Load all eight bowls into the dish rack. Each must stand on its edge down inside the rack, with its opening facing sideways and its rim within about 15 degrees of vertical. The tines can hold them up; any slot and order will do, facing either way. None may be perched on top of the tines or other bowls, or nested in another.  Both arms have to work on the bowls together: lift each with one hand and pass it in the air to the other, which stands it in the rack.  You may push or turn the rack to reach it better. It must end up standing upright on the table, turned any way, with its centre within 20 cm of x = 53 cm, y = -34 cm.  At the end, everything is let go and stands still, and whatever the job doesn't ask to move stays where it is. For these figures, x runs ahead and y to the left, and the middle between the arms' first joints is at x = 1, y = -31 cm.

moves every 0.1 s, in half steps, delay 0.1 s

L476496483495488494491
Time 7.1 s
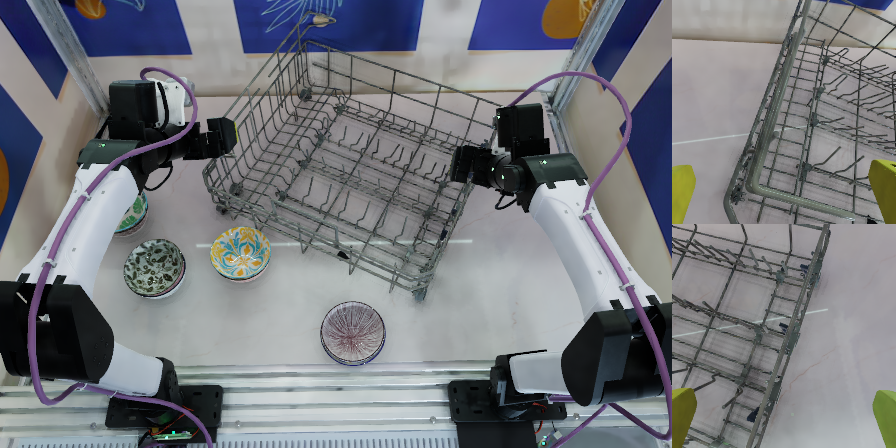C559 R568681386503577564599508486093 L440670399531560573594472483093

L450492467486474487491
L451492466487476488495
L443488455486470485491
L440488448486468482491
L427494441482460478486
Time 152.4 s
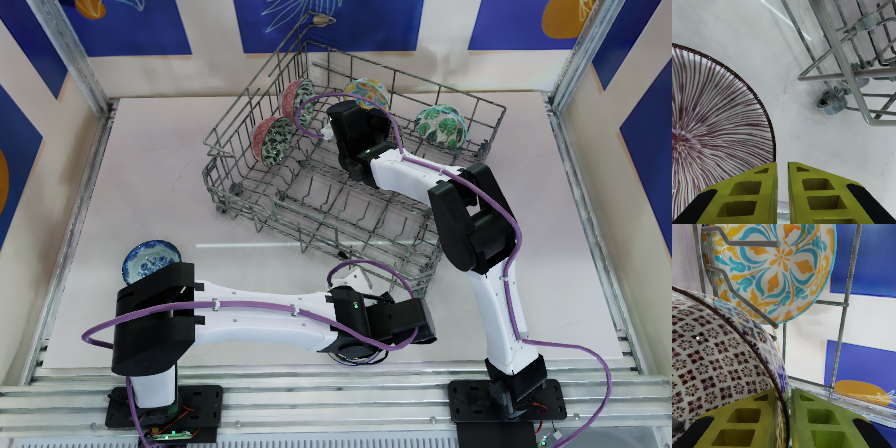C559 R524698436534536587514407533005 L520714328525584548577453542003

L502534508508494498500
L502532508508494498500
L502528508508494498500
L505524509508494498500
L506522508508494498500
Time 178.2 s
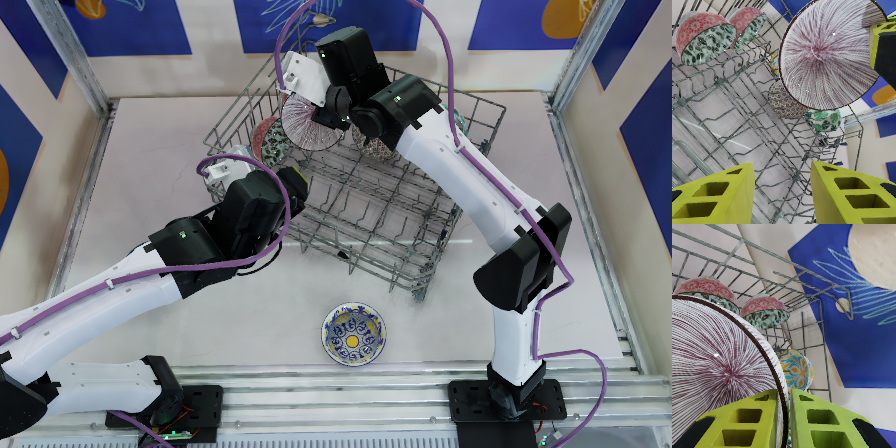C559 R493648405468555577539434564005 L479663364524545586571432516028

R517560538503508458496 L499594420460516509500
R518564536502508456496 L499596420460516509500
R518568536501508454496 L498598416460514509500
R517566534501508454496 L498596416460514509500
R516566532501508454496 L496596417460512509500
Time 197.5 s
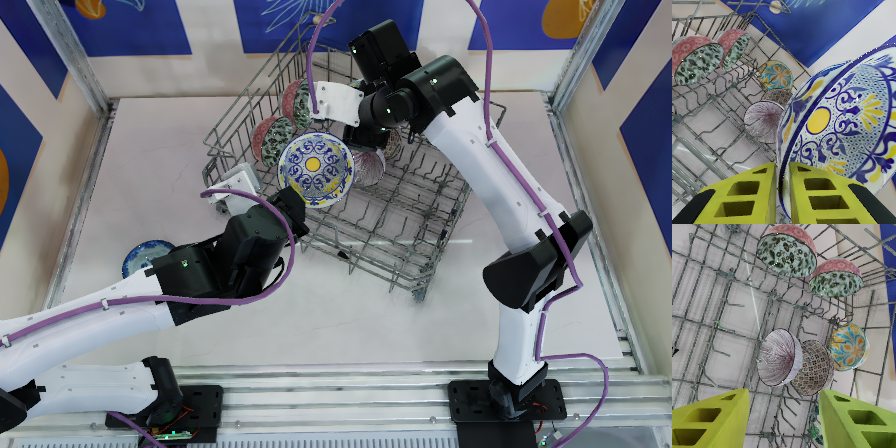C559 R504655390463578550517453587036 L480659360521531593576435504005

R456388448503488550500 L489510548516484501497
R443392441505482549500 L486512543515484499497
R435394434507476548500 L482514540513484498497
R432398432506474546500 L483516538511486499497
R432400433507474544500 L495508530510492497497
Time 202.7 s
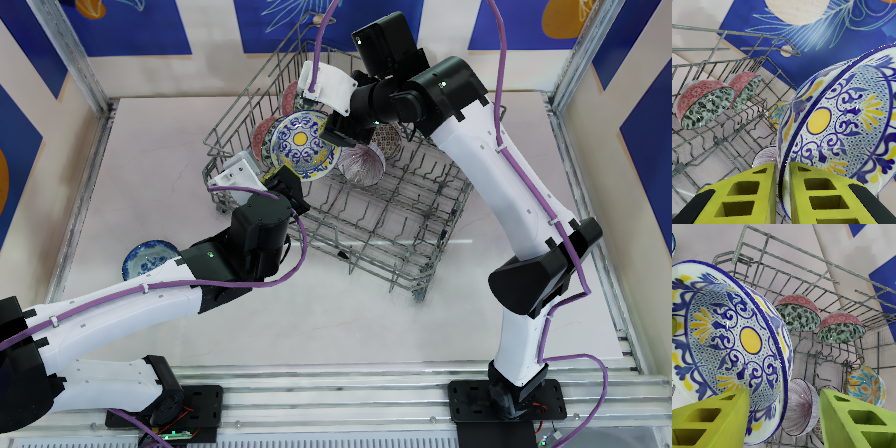C559 R494646385442568545526463589036 L476662373508519598577436506005

R474494511507498505500
R476494510507498505500
R477496507505498504500
R479494504505498504500
R479492504505498504500
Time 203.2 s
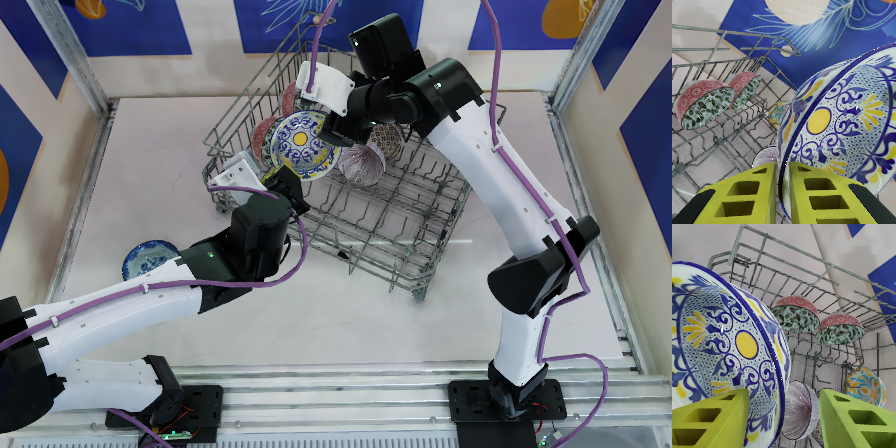C559 R493647387442567546527462589036 L476662373508519598577436506005

R481490503505498506500
R481490503505498506490
R483492502505498504490
R489494501504500503495
R495496503
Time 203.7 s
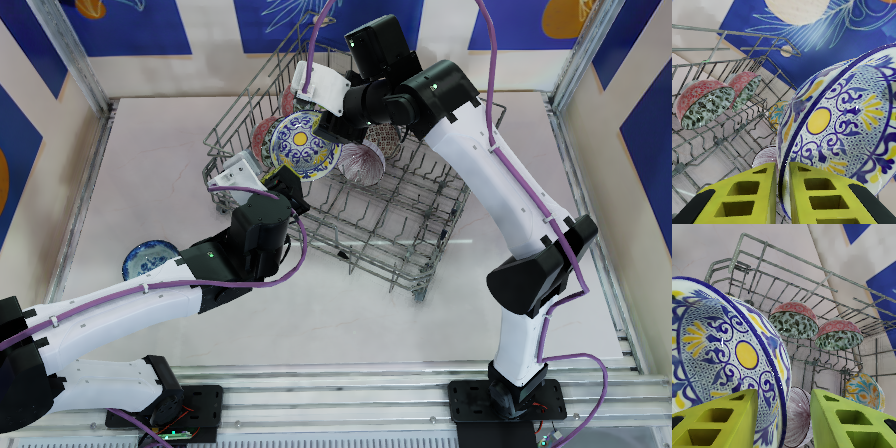C559 R491646387440565546526461588027 L476662373508519598577436506005

hold
hold
R503500501500500500494
R502498499500500500494
hold
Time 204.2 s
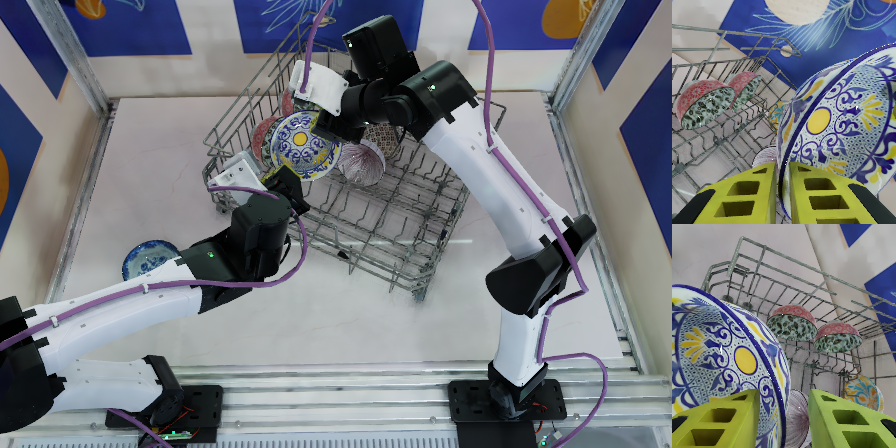C559 R490646387440565547527461588023 L476662373508519598577436506005

hold
hold
hold
R502498499500500500479
R502498499500500500479
R502498499500500500494
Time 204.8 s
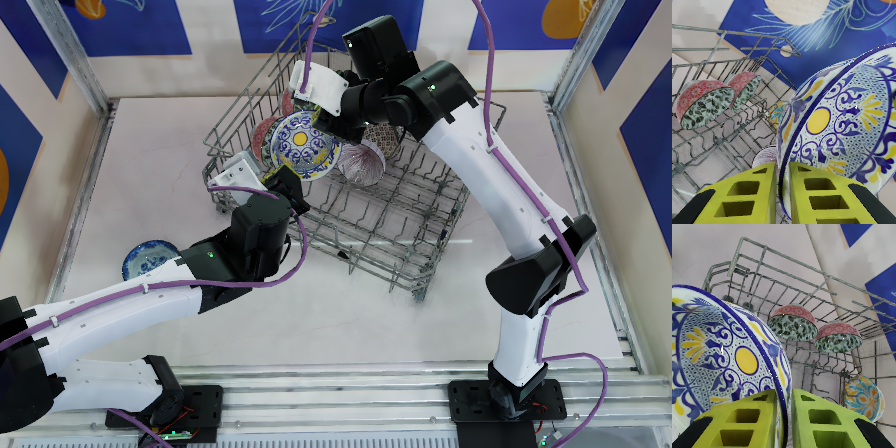C559 R490646387440565547526461588006 L476662373508518598577436506005

R502498499500500500495
R502498499500500500495
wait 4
L500500500498500501521
L501500502498500501521
L501502502499500503515
R498492501 L501504502
R498492501 L501504502
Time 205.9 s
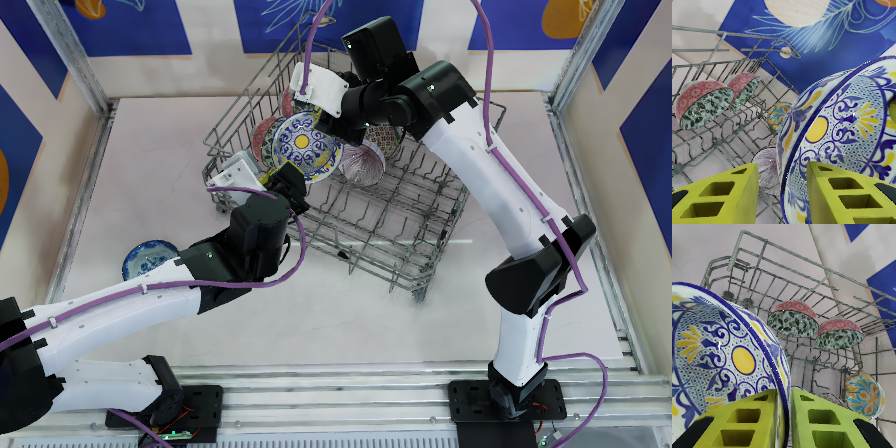C559 R491647387441566547526461588006 L476662373508518598576435506024

R496492502 L503504501
R498494510 L501500479
R499496521 L499496458
R492500529505494504496 L470502450493500513500
R489502530509488504496 L436514454488498520500
R485502528512484505496 L414530463483496529500
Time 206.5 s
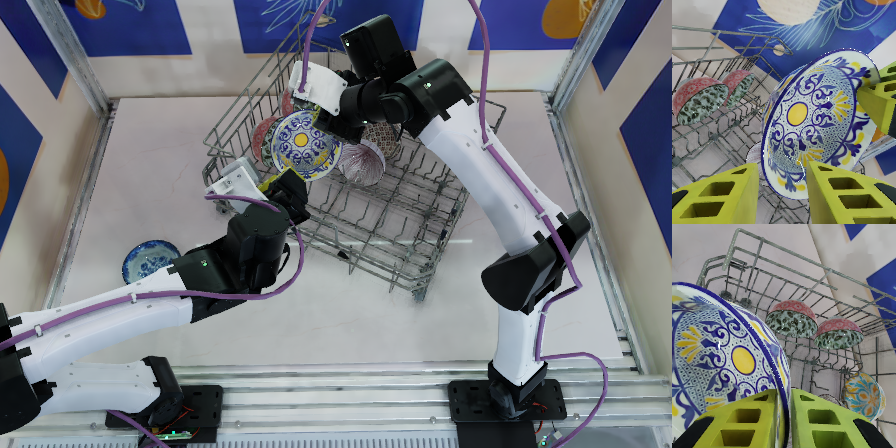C559 R490649389442567546527462588006 L476659367510517598576435503024

R477498525518478509496 L407554476475496540500
R471500522518474509496 L408574486468498548500
R472506519517474507496 L424578492466504549500
R472502516520474508496 L431584488461508547505
R471504517521472510496 L432584485456510547505
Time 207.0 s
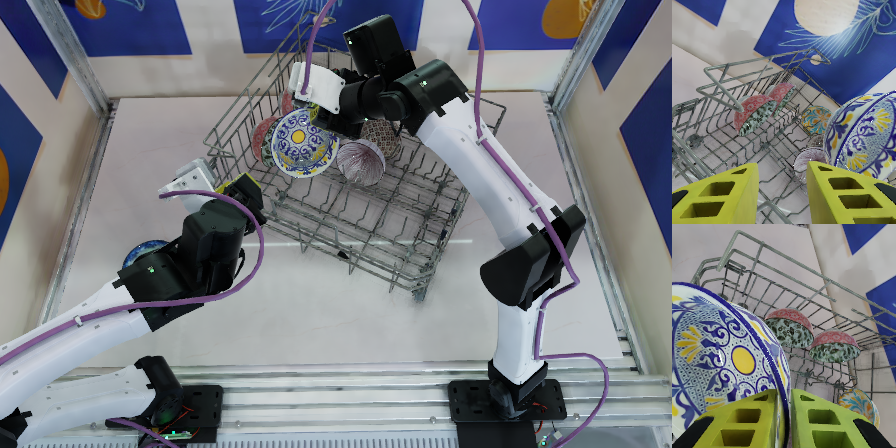C559 R488650393437563544519457588006 L458660364501526596584448514025

R474506515518476509496 L444576486460510541500
R473498514521474510496 L443572484458512537500
R471494513523472511496 L439566482455512534500
R474496511520476508496 L451552482462512526500
R474502511520474508496 L452548480458512524500
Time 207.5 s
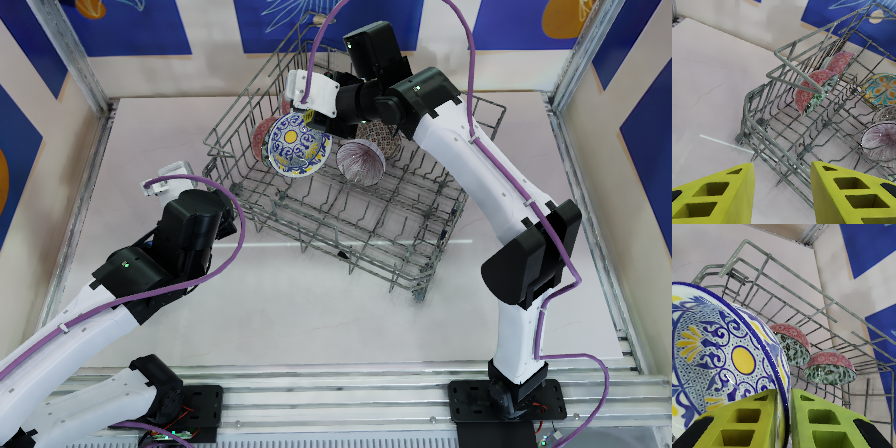C559 R485653395430559541510451587006 L443671364492546588592470524028

R472506512522474507496 L448550477455512521500
R476510510519476506496 L456542480462510517500
R475514508519476506496 L455550478454512516500
R471514508522472507496 L453560474446512514500
R477508507517476507496 L462548479455510509500
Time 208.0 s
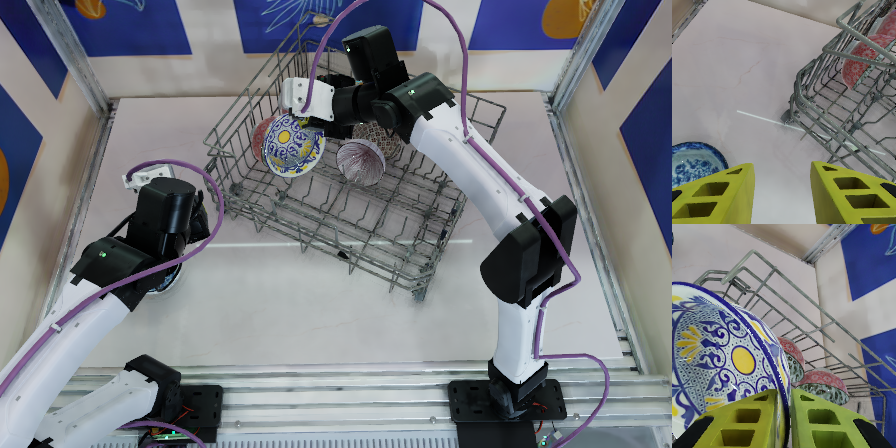C559 R481655396425554538501444583006 L431676361485562577595486529028

R473510509520474508496 L461552473453510504500
R472512507522472507496 L460558469446512500500
R476510506519476506496 L467544474457508499500
R473516505519476506496 L468550472453510492500
R471518506520474508496 L465554466451510487500
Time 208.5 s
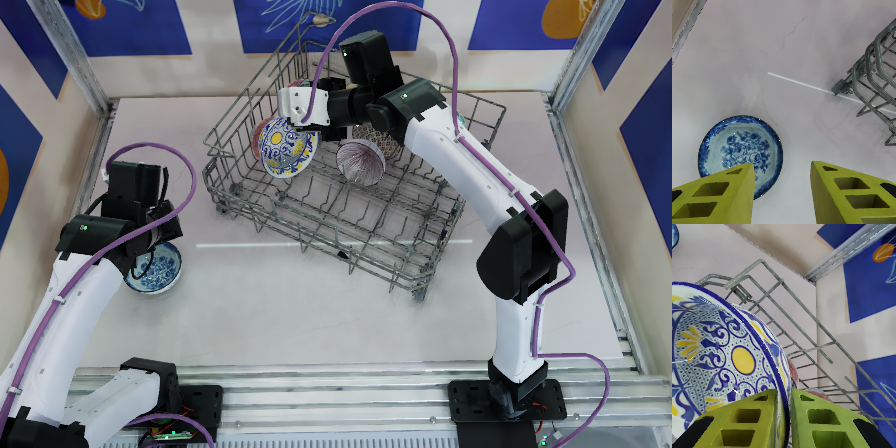C559 R478657397420550533493438578005 L419684359481579558594498535028

R466524504522470509496 L446560465444504479500
R463528503524468508496 L447564462443504473500
R472520503520474508496 L479548468458510474500
R471518501520474508496 L484548468463510467500
R468518498522472509496 L481548467467508461500
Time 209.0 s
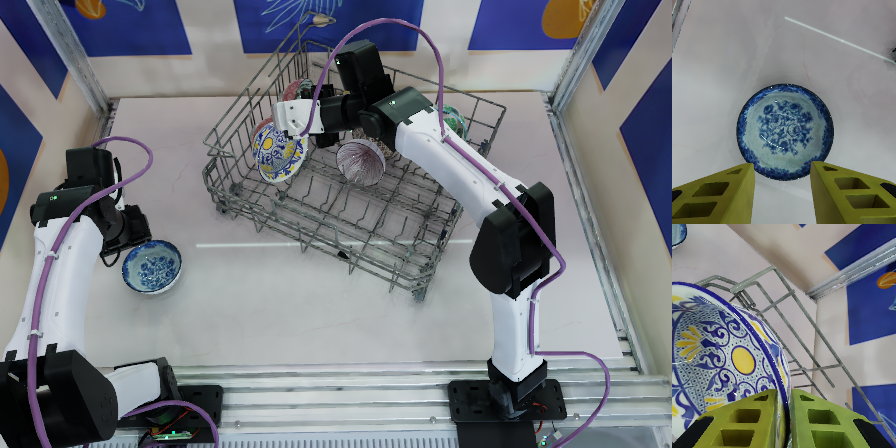C559 R473662398416546527485431571005 L405693355485593534591500540028

R474516497520476508496 L482540473471504465500
R471526497519474506496 L483544471474504462500
R470528495517474507496 L491540473479504459500
R468526494517474507496 L484540472481500458500
R471526492515476508496 L494540474485500461500
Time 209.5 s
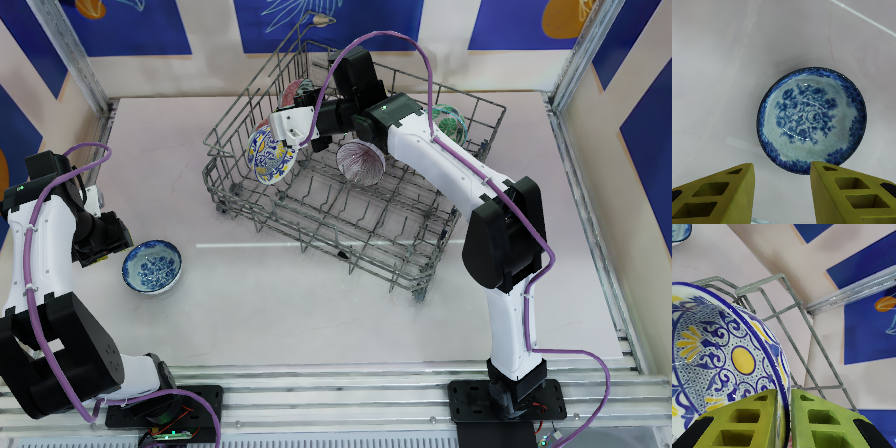C559 R469666399412543522479425563005 L395701352499598521589491545028

R475524490514480506496 L504534478490502463500
R479520490513482507496 L511528481492502466500
R481518489512484505496 L513526482493502468500
R481516489510484506496 L517522485493502472500
R482516487507484505496 L519518484495502473500
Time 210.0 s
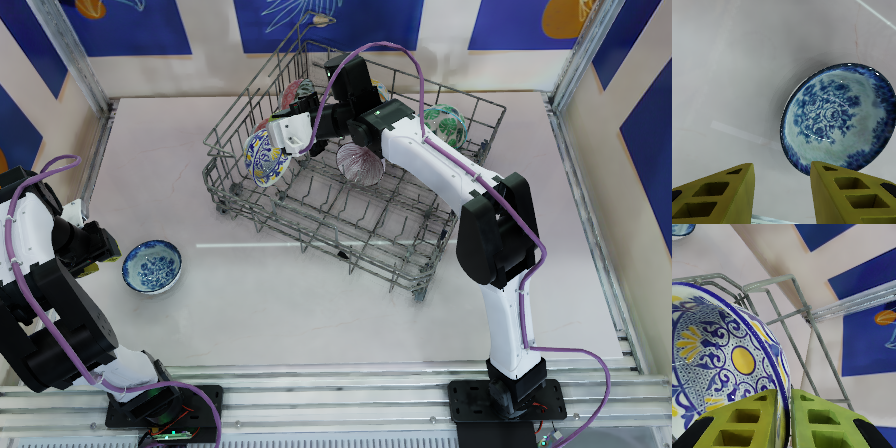C559 R466670400411540519477421557005 L390706349510598516586483548028

R482518487507484505496 L517518485494500474500
R482520487506486504496 L517520485494500474500
R484520486506486504496 L517522485493500472500
R486516485506486504496 L520514487494500476500
R485514483504488503496 L524510490495500478500
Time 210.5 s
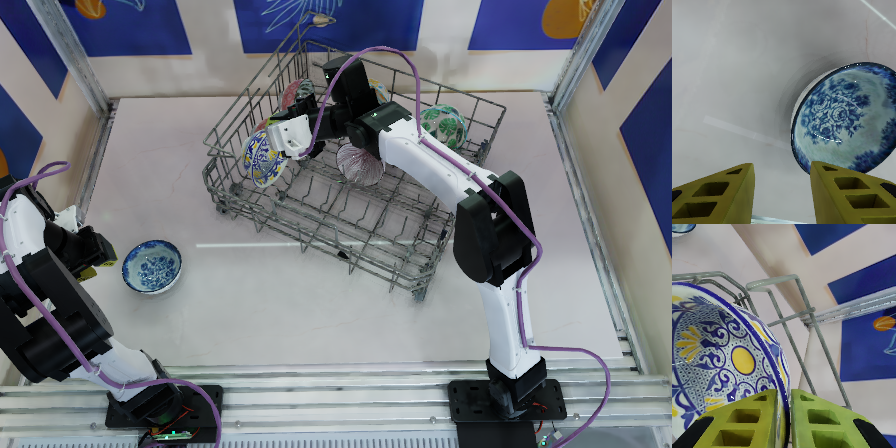C559 R465671400410539518476420555005 L388709348515598515584479550028

R486512482504488503496 L527504491496502479500
R487510484502488504496 L527504491497502481500
R487510484502490504496 L527504491497502481500
R488510486502490504496 L527504491497502481500
R491510487502492504496 L524506490495500482500
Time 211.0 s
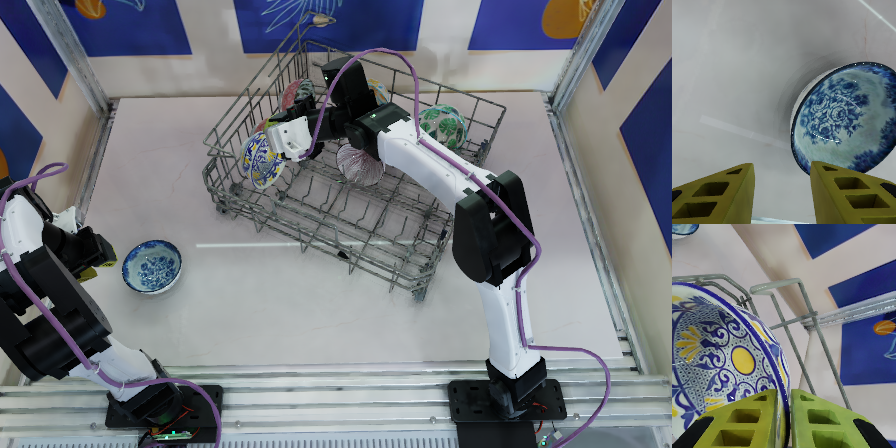C559 R465672400409539516475419554005 L389710348517597516584477549028

R493506490501494502496 L518504491495500487500
R497502495 L512500492496500493500
L504498495
hold
hold
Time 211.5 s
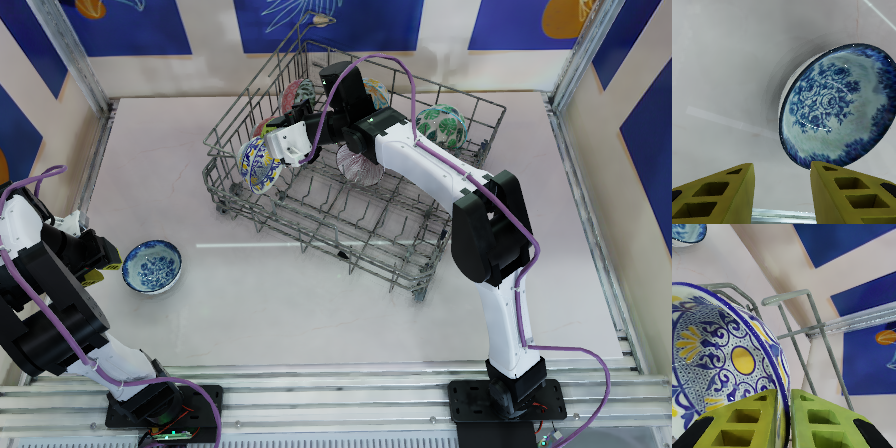C559 R463673398408537513475419552005 L392710347524596514582472550028

hold
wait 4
R487508500507504501496 L502518504
R473518500516508501496 L505534506498500505500
R462528506514508502496 L511550508499500507500
R457526517513508503496 L512564510497498508500
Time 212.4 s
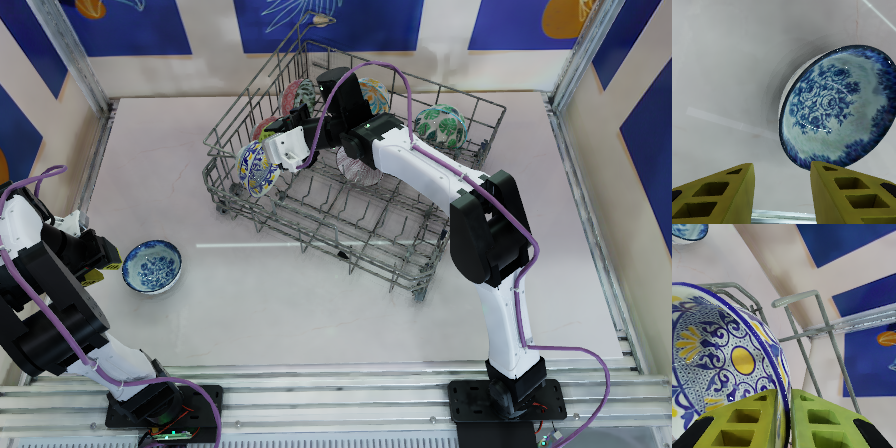C559 R461676397408537514474418551005 L392711347524596514582472549028

R458524532511508504496 L510566511497498508500
R456534536505506502496 L503566514498496510500
R456532536505506502496 L499556512500496509500
R451520532506506504496 L496548509500496509500
R463512528508506507496 L495534507500496509500
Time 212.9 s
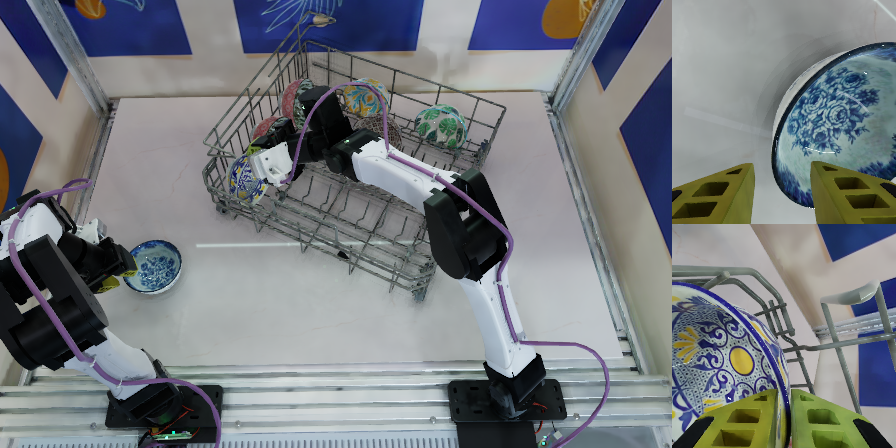C559 R454687399409538515473417550005 L395720348524596513583473549028

R465530524507506505496 L496528505499498507500
R476544519503508501496 L498522501498498505500
R482534518503508501496 L499522498496498506500
R488516517504508503496 L501520497496498505491
R491510513504506503496 L500520496496498505491
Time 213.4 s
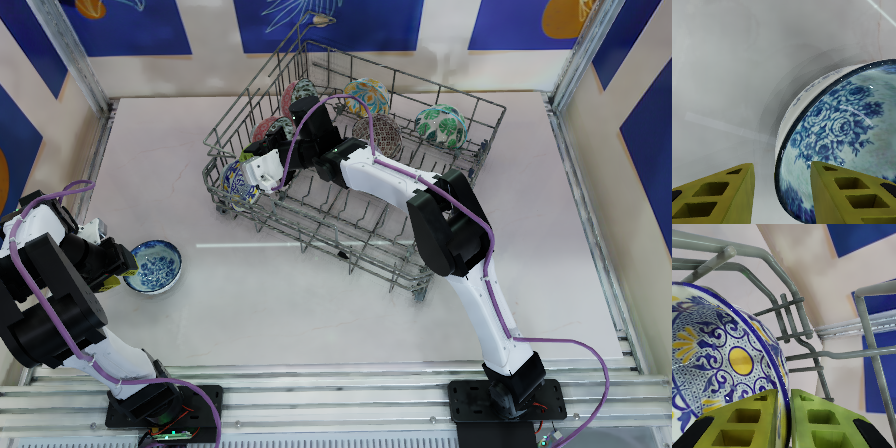C559 R449694402408537516474416548005 L394722349522596514583474549027

R494510510501506502496 L500516496497498504476
R496510509501506502496 L497510499499498503481
R497510508500506500496 L498504501499500503495
R497508508500506500496
R498508510498506501496
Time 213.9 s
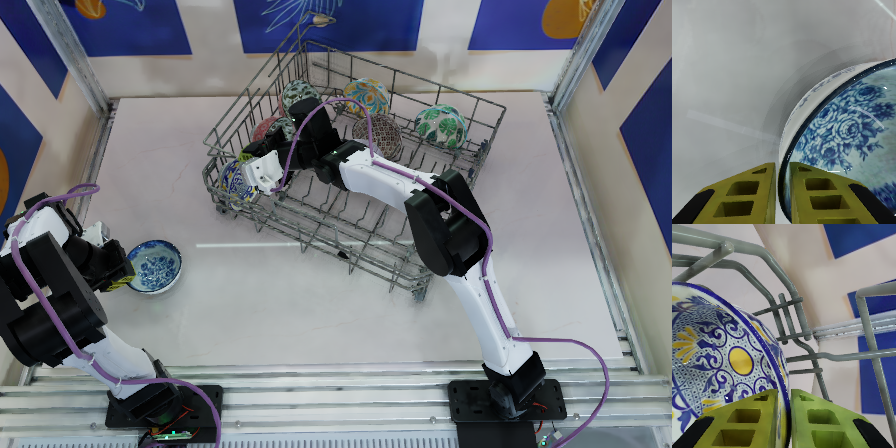C559 R449695402408535516475415546005 L395724349522597513583475550005

R498508510498506501496
R497508508497506499496
R498506505
R499506503
R501506502
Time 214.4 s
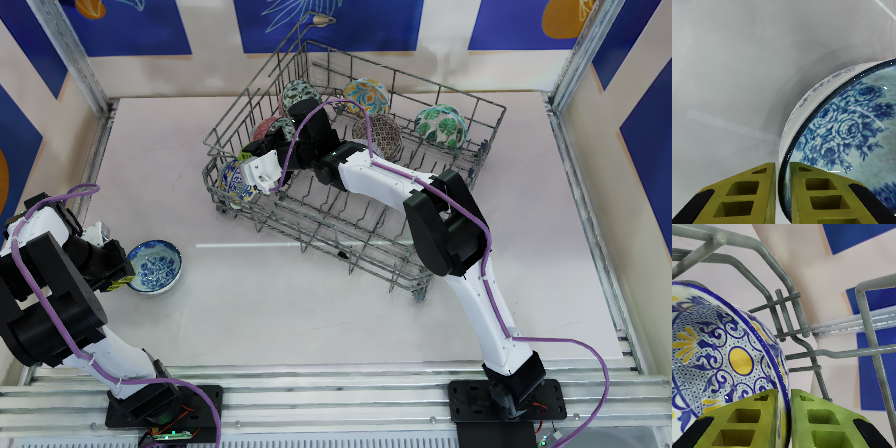C559 R448695403408535518477415547005 L395724349522597513583475550005

R501506502 L500494500
R501506502 L500484500
R500504500 L498472501
R502504499 L498464501
R502504499 L498458501
R502504499 L499454503
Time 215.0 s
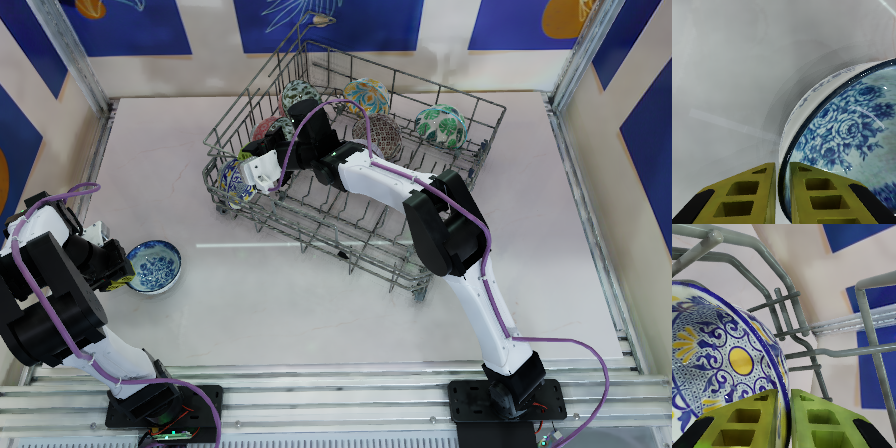C559 R448695403408535519477415547005 L394723348520597511583477551005

R502504499 L502450504
R500504500 L505450504
R502504499 L506448504
L506448504
R502504499 L506452504506500499496
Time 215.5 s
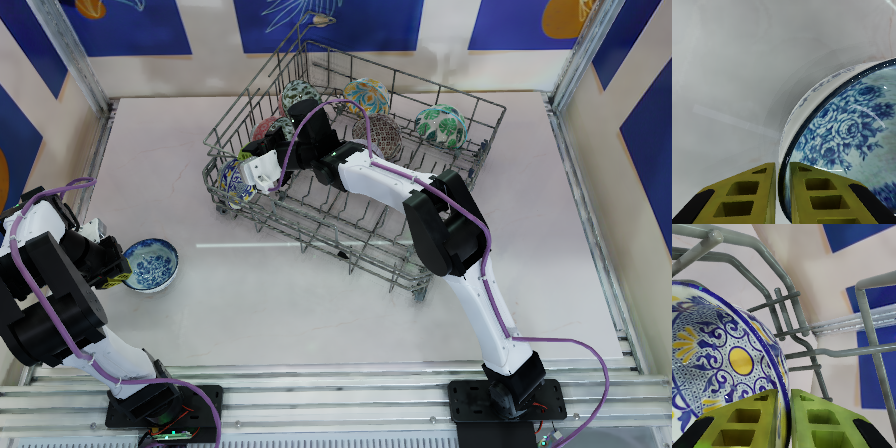C559 R448695403408535519477415547005 L394721348520597510583478551005

L505456504506500499496
L505460504506500499496
L505462504506500499496
L505462504509500500496
L505462504509500500496
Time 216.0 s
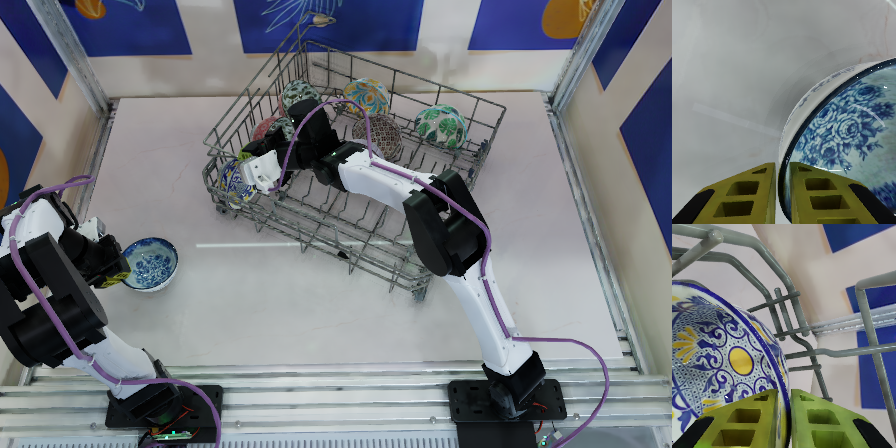C559 R448695403408535519477415547005 L394719348520597509583478551005

L503468505507500501496
L503480505
L505492502
L507500501
L505500502
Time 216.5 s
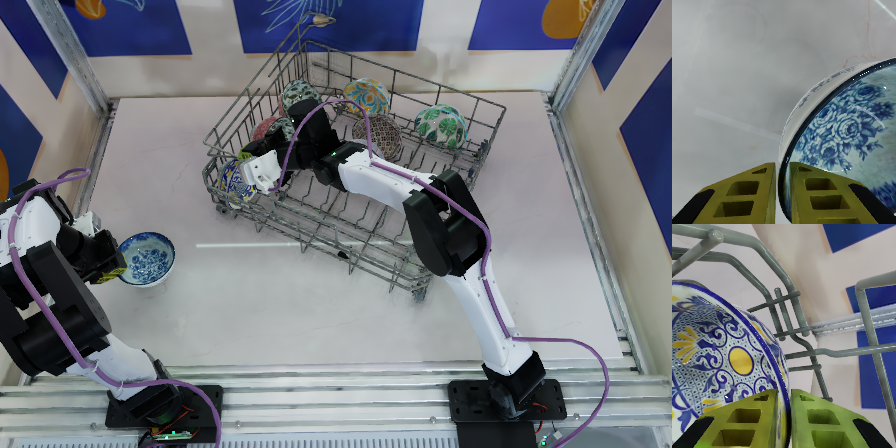C559 R448695403408535519477415547005 L394715348519598512583478551005

L503500505
L502500504
hold
hold
hold
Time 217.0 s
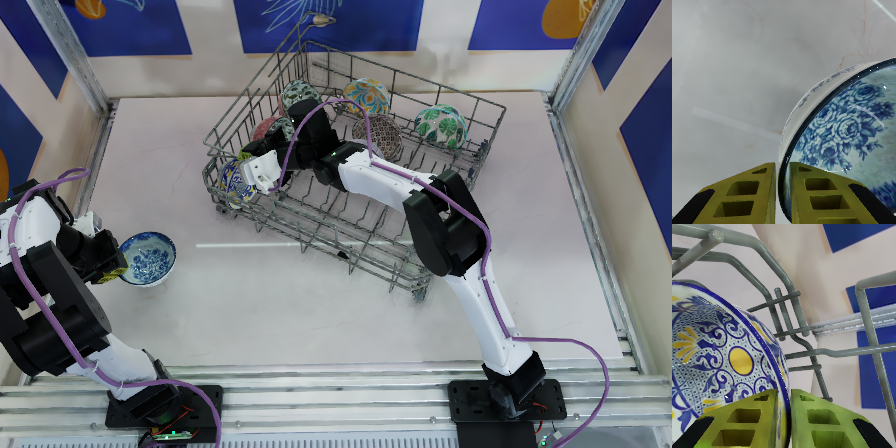C559 R448695403408535519477415547005 L394715349520597512583477551005

hold
R500502500500500500530 L506472504502502504496
R501502502500500500530 L514444506505502509496
R501500502502500499521 L522418507505504513496
R498492505 L514434502504502512496
R502488504505500504500 L521440494501500515496
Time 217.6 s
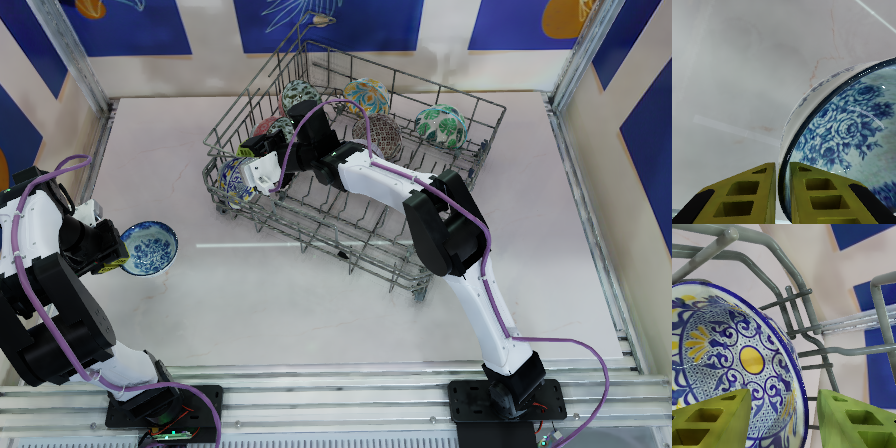C559 R449697402409537518475416549034 L397706351517597517585477547005

R505484502505500504500 L528448488500500522497
R511482499505500504500 L538436494504502529497
R533468490505500504500 L537426502515500533497
R555454481505500504500 L531426504520496535496
R560436476505500506500 L520442503519492533497
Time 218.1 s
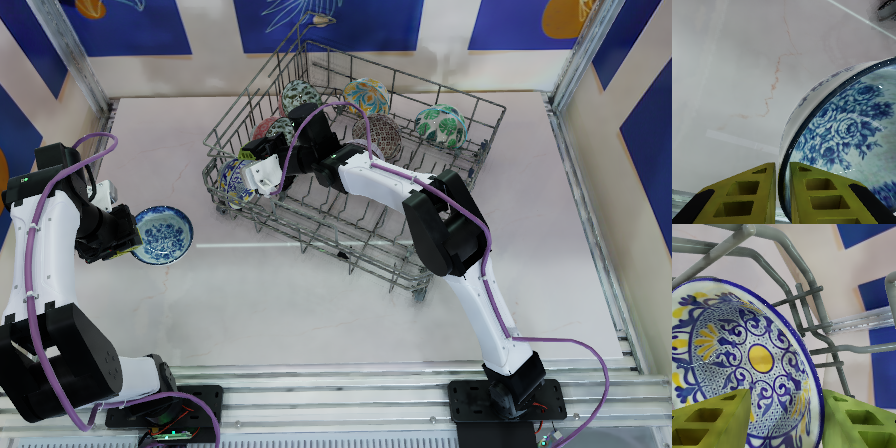C559 R450698402409538518475417549034 L408693352508597523590483540005

R567408473500510504500 L521438510525490532497
R566386466494518505500 L522432518534488532497
R565370460489530505500 L530422528547486530497
R564360463486538507500 L531414534556484526497
R561368462481544507500 L526412547563478517497
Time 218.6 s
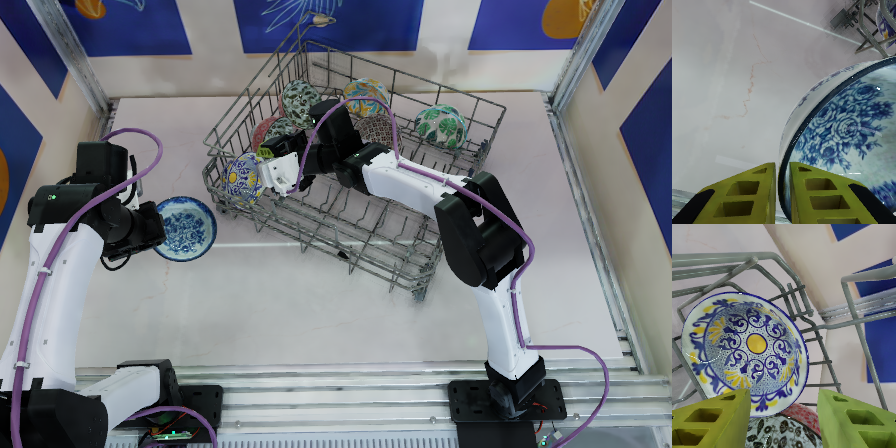C559 R462687396412541524478419555034 L421682349498593538594488533005

R560386458479546506500 L526412561568476510497
R559404452474548506500 L530412572571474502497
R560408450474548506500 L537412578572474495497
R562408455474550506500 L542416582570472487497
R564404458475550508500 L547422584569472481497
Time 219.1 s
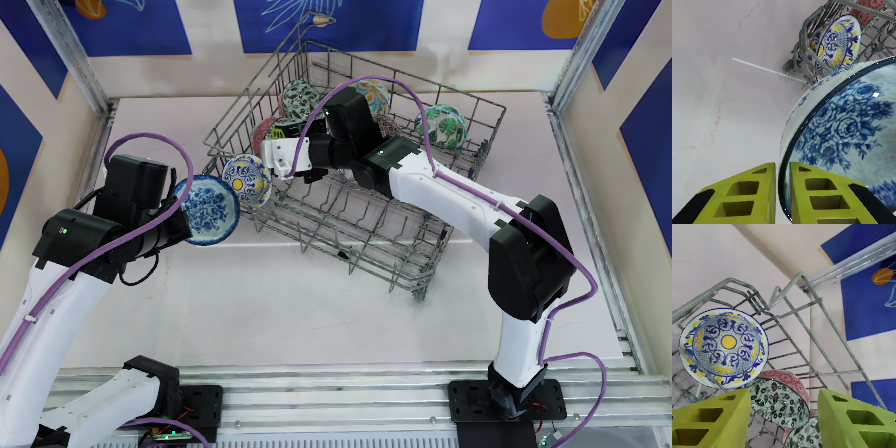C559 R470669389419543541494426567034 L433670352498578562594480529005

R552424469481540507500 L530434577559472483497
R547416474485538510500 L535434577557472480497
R545400475488540513500 L543432579559472475497
R542396476491536513500 L543436575555474476497
R542382476495536516500 L552446579553474473497
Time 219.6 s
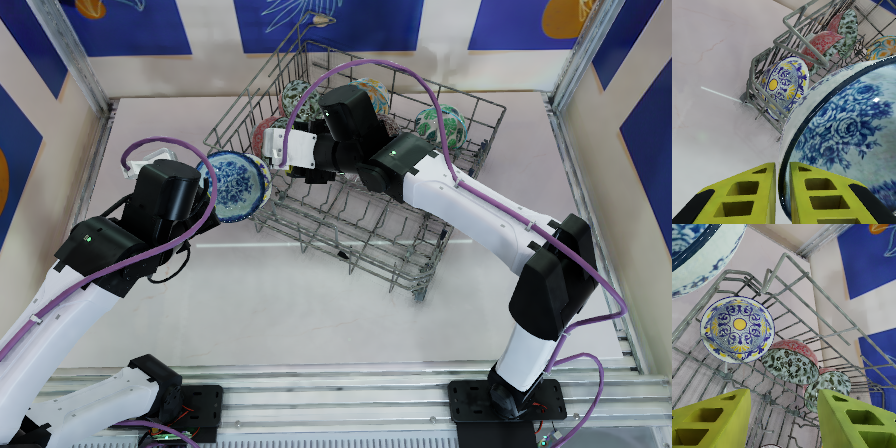C559 R477662384431551551508436576034 L444665358503564577590464526005

R543384478495536516500 L555452582552472469497
R541392479494536514500 L560458579551474467497
R531408486496532513500 L553462574547476469497
R525428496496528513500 L540462569545476470497
R517450503496524511500 L530460563542476472497
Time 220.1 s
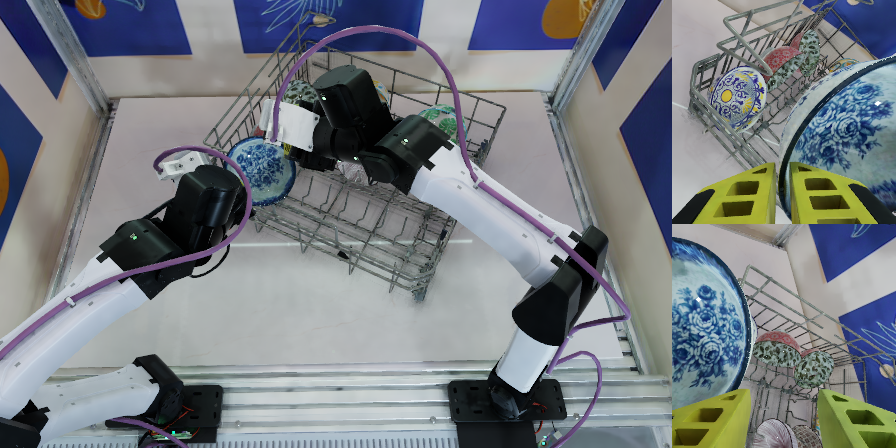C559 R480647381438551560524439576034 L457666366507552585584451523005

R511468508495520507500 L523462558539476476497
R505478509496518506500 L519462551537478479497
R504480507496514506500 L514464545533478481497
R505476504499514507500 L510464542531478482497
R503468505500512509500 L507466539529480483497
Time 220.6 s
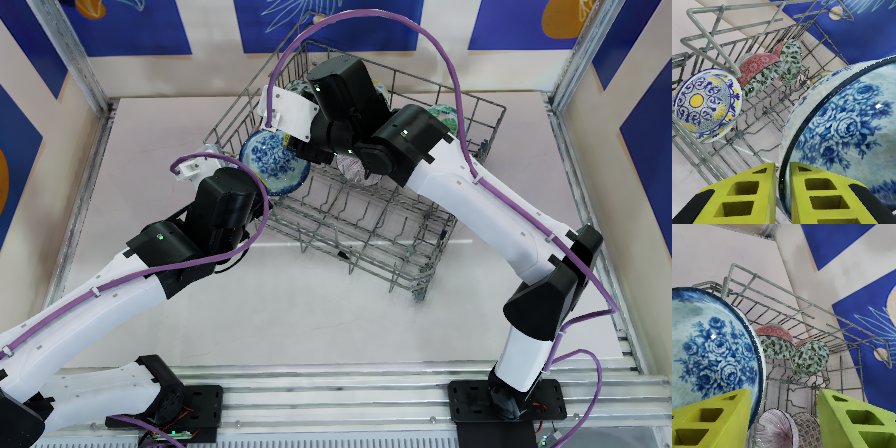C559 R481644382444553563530442576034 L463667370509545589579443521005

R502466504501512511500 L507470539528480484497
R502468504501512511500 L506472538528480484497
R504472503502510508500 L502470535527480486497
R504474503502508508500 L498468530525482487497
R504474503502506508500 L494466528523482488497
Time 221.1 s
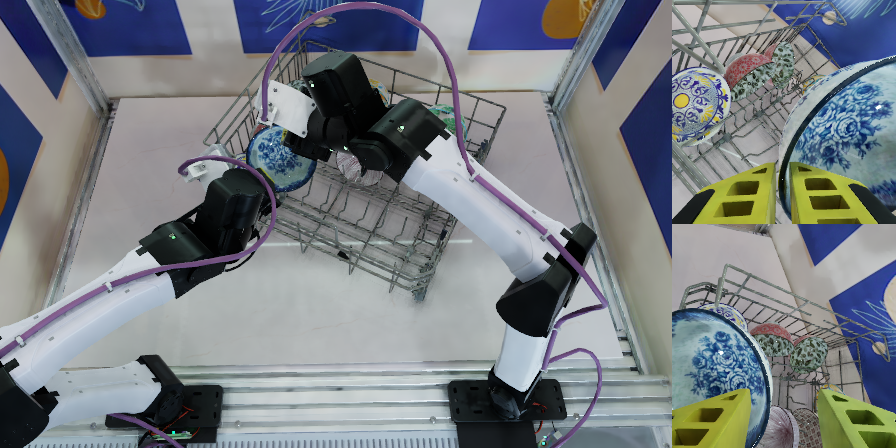C559 R481643383446554565534443575034 L465668372509542590577440520005

R503474501505506509500 L491466527523482488497
R501474502505506509500 L491468527521482489497
R501476502505504509500 L491468527522482491497
R501476502505502509500 L492468524521482492497
R501476502504502507500 L493466522520486490497
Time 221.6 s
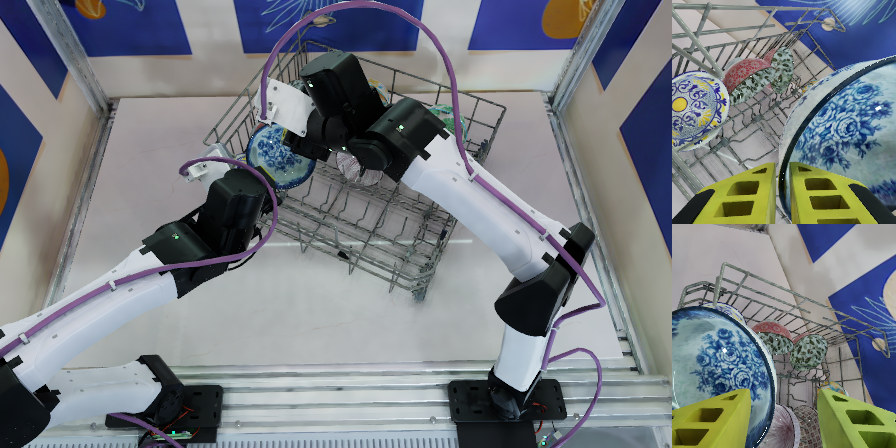C559 R481643383447554566535444575034 L465668373507540591576439521005

R501476502505500506500 L497466515517490489497
R501478502505500506500 L499468512515494490497
R500486500 L502476508512496492497
R502490499 L503484505506498495497
R504494498 L503492501
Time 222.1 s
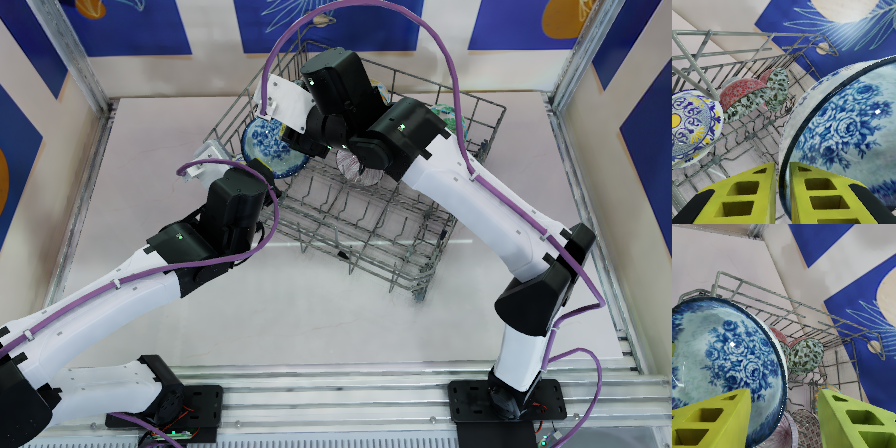C559 R480641383446551567537444574034 L464664376503533594573435520005

R505496497
R505496497
R505498497
R504500498
R501504497
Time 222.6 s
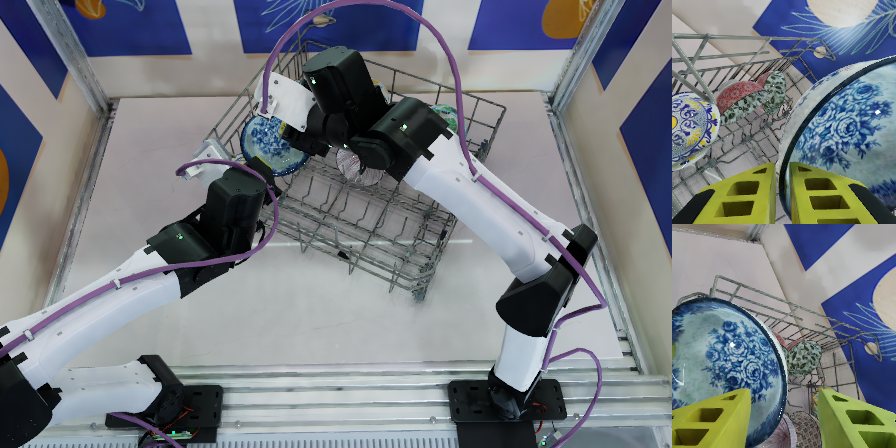C559 R481639383446550567538443573034 L464663376503532595572434520005

R501506497
R500508500
R500508500
R500506500
R499506498
R499504498
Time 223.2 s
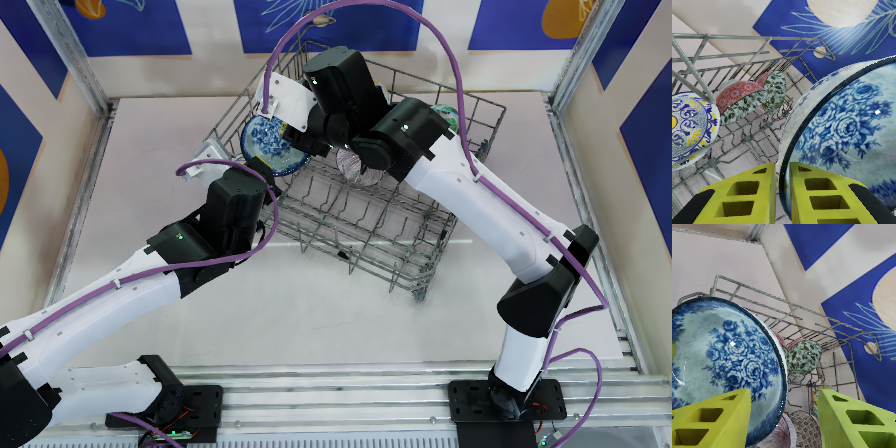C559 R481639383446550567538443573034 L464663376503532595572434520005

hold
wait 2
R493508508
R488514515503498501500
R481518521
R479520520504498500500
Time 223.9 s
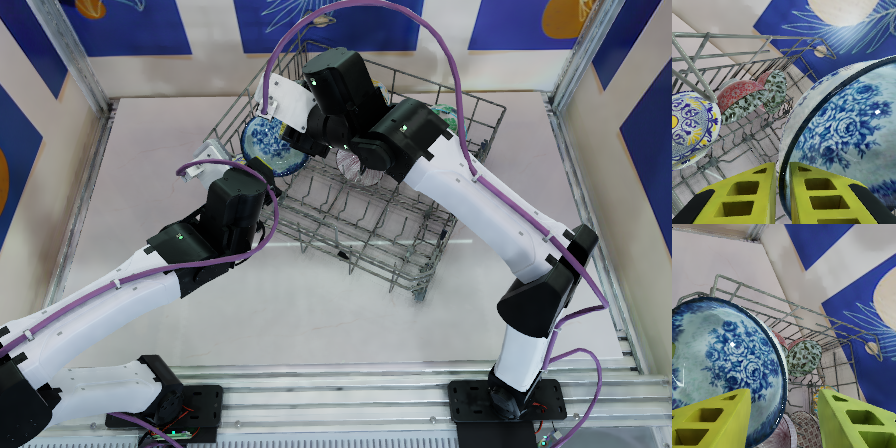C559 R480640383446550567538443573034 L464664376503532595573434520005

R480516522
R480522523
R481528525
R481534528
R481540530
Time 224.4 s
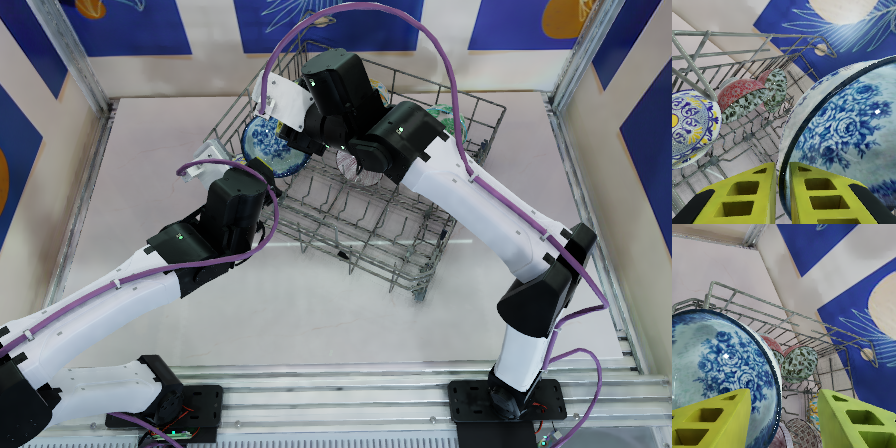C559 R479640384444547568538442571034 L464664376503533594573435520005

R481540525
R480544522495498496500
R480544519495498494500
R480542519495498494500
R482540518495498496500
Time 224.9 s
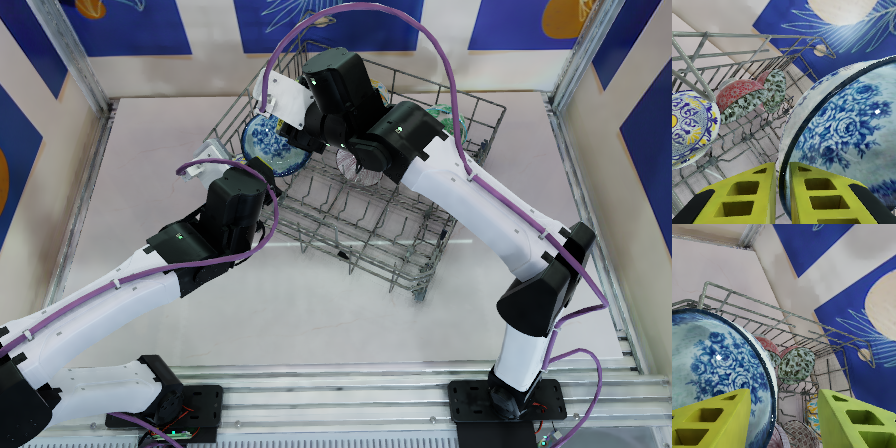C559 R479640386445546569539441571034 L464663376503532595573434520005

R482538518495498496492
R485532514495500496492
R491520509496500497495
R496506502
R502492499
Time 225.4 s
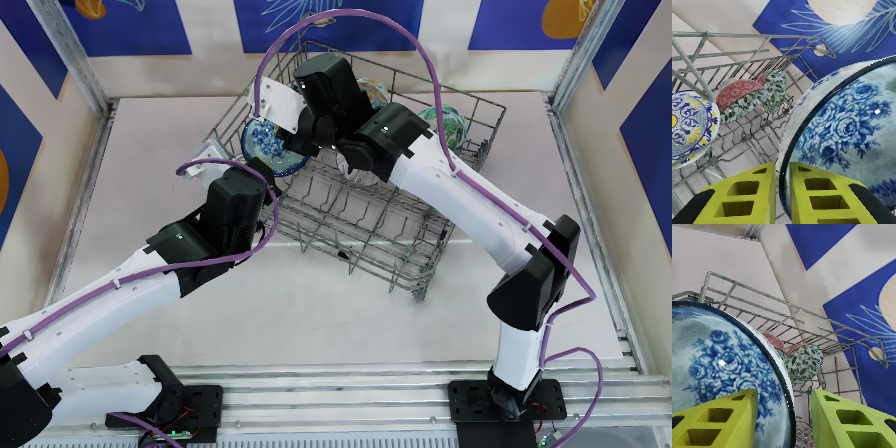C559 R477646388446550568537442572027 L464663376503532595573434520005

R502490499
R502490499501500502494
R502490499501500502494
R502490499
R502490499
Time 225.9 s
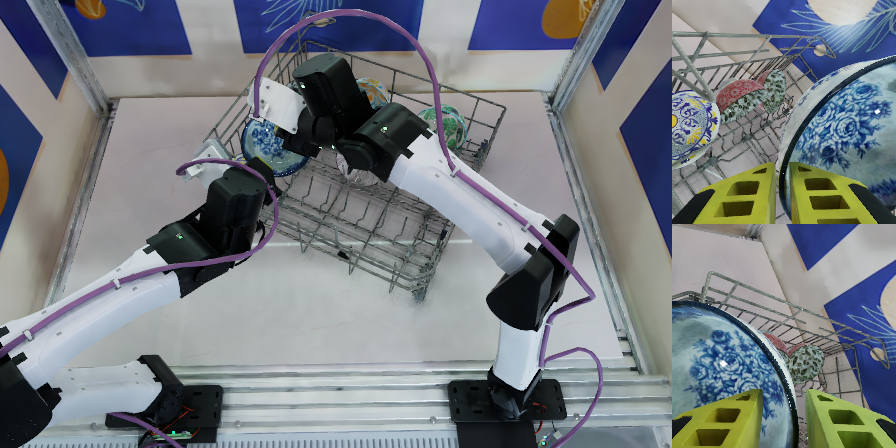C559 R477646388446550567537442573021 L464663376503532595573434520005

R502490499
R502490499
R502490499503500501479
R502492499503500501479
R501494497501500502494
R500494496501502502495
